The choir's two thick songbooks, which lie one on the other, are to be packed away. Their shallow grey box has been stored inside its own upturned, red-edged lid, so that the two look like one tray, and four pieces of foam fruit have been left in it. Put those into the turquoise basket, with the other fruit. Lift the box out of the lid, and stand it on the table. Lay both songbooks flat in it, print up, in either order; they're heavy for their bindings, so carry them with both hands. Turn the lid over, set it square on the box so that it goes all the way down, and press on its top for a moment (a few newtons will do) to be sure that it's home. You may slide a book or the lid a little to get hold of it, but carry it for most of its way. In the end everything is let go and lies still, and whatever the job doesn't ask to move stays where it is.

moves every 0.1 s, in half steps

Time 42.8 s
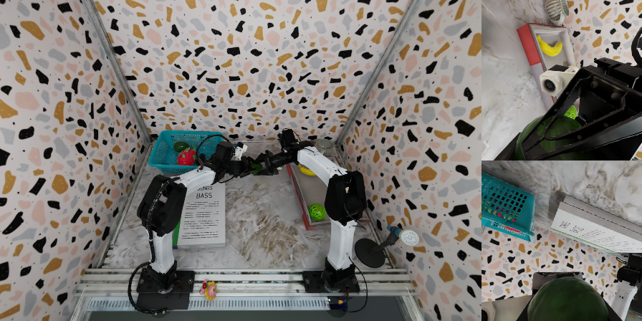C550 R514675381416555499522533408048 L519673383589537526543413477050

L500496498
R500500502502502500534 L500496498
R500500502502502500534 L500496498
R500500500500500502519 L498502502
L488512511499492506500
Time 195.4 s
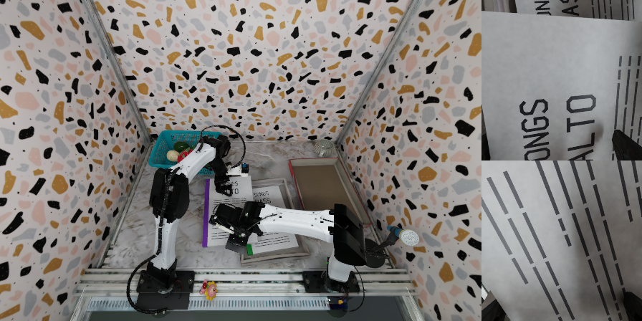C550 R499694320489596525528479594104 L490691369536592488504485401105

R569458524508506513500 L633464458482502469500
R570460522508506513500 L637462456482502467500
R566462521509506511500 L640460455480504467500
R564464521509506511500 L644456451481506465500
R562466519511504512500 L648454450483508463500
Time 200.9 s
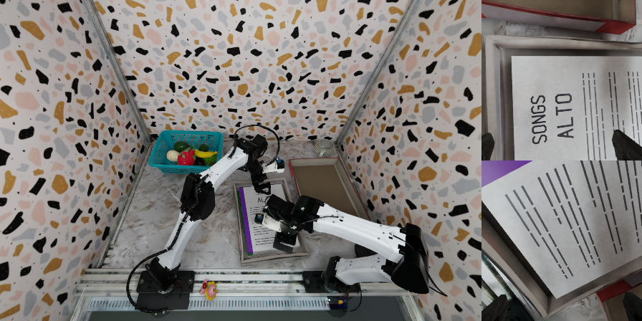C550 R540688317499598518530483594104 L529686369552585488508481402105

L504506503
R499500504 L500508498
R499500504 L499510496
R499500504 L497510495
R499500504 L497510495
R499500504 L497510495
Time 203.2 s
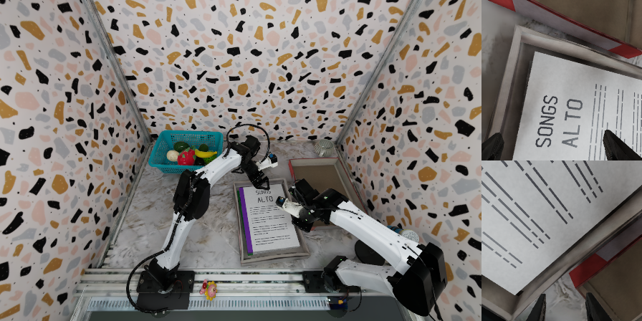C550 R559689331499597524554481582036 L527689374561579493530469410089

R549500551506516515500 L502452541498470471500
R549500553508516515500 L500450542498470471500
R547500553508516515500 L499448540498470469500
R546502551508516515500 L497448536498472471500
R547502553510518516500 L493442535496472469500
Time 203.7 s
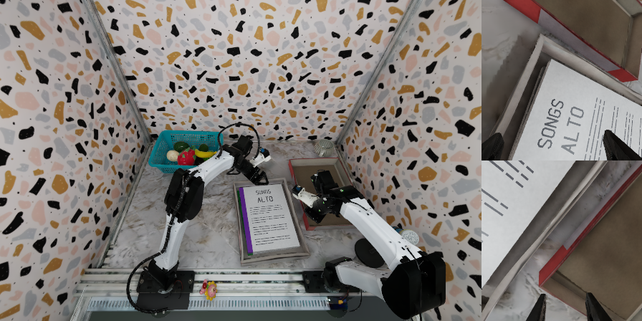C550 R573689340498596528569481569036 L525687378570571499542457420089

R549504555508520517500 L493440537496470467500
R542506550508516515500 L491442533496474469500
R545504555510518516500 L487442533496474467500
R546500561512518518500 L488438531497474465500
R543498556512516516500 L486442526496478467500
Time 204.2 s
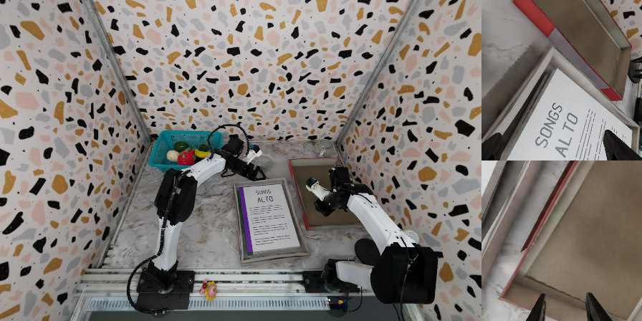C550 R586692348497595531582485555036 L521684381579561506549443434089

R546494561512514514500 L487438524498478467500
R549486569514512514500 L485436524499478465500
R554482574514512512500 L481438518496480467500
R558482577516512512500 L477436517497480465500
R560484575516512512500 L476434515495480465500
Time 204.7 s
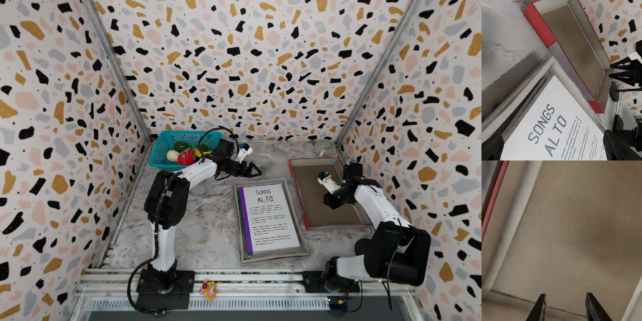C550 R598694356496594533589488544036 L516681381586550512549429449089

R559486571516512512500 L474436511497482465500
R563486571516514512500 L473434506495484465500
R563486571518516513500 L469434502495484463500
R563486569519516511500 L470436500497486465500
R565488570518518513500 L467436493495488465500
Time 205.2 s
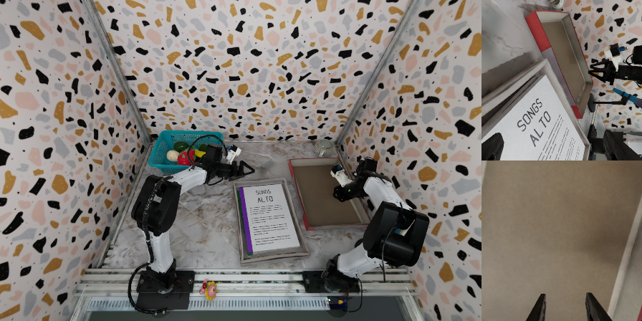C550 R612696365496593537595491531036 L509677379591537517541416465089

R569488572518520513500 L465434487495488463500
R569488570516522512500 L464436483495490465500
R571488570516524512500 L461438476495492465500
R571488568518526515500 L460436470495492465500
R570488566518524515500 L458440466494494467500
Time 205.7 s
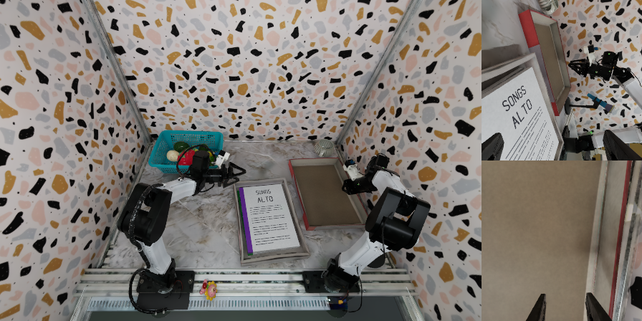C550 R626697374498591541599495516036 L500674372595523521527406482089

R563492559516520512500 L458442456492496467500
R555494554515516510500 L456444450492498467500
R546496549513512510500 L455448445492498469500
R537496539513508508500 L462452450496500473500
R528494534511504506500 L472454458499502478500
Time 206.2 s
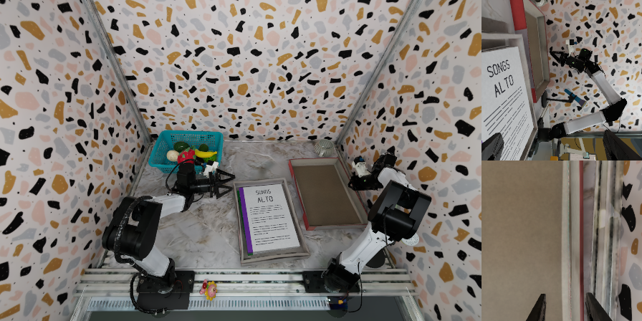C550 R636699380499590544600498506036 L492670360597510521511401497089

R520492529511502506500 L479460465502502482500
R516490530511500506500 L482466471504502486500
R517492527510500503500 L485470480506500489500
R515492526510500503500 L486472486507498491500
R513490526510500503500 L487476488507498491500
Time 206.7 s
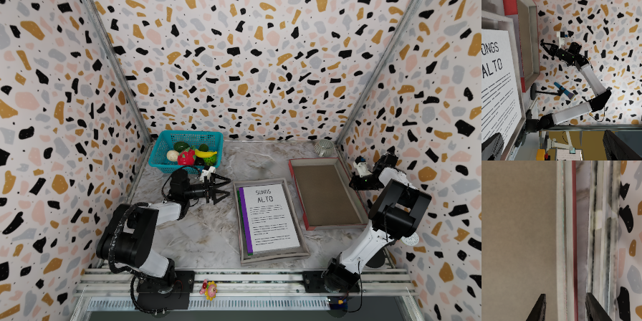C550 R637700381499590544600499505036 L489668354598505519504400503089

R515490524510498503500 L487478490507498493500
R515490524510498503500 L487478490509498493500
R515490524510498503500 L487480490509498493500
R511492524510498503500 L491480495511496495500
R509490521510498503500 L494482501510496497500
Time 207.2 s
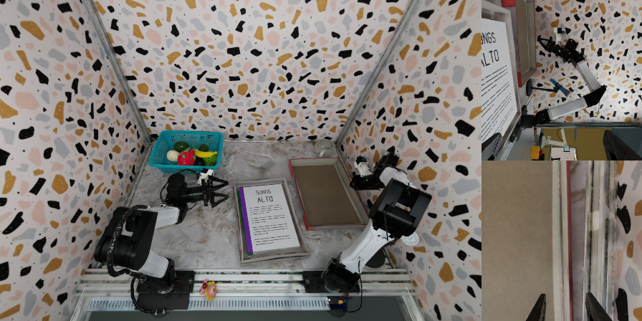C550 R639701381499590544600499505036 L488667351598502518501400505089

R507490521510498501500 L495480505512496498500
R507488521510498501500 L495484507510496497500
R507488521510498501500 L495486507510496497500
R507490519508498501500 L495486509510496497500
R506492513506498501500 L495490507508496499500
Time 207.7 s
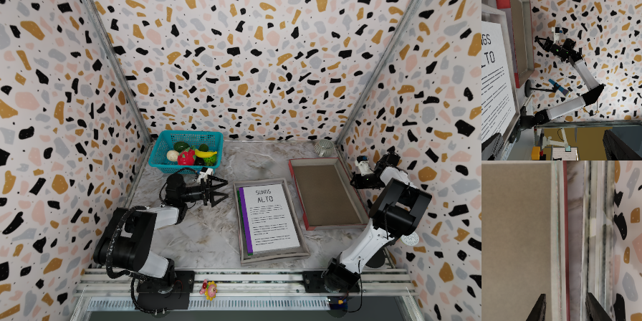C550 R639700383498588547600500505036 L487666351598501518500400502089

R501496506 L497494506506496499500
L499498506
L499498504
hold
L499504504
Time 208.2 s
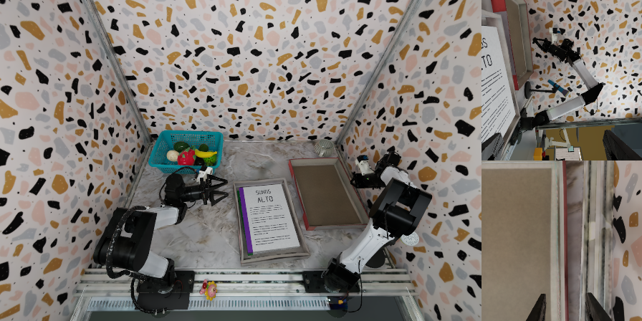C550 R640699384497588548600500506036 L487665351598499519500400499089

L499504504
L500504502
L500504502
L500504502
L500504500
L500504500
L500504500
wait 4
R500522500
R500540500
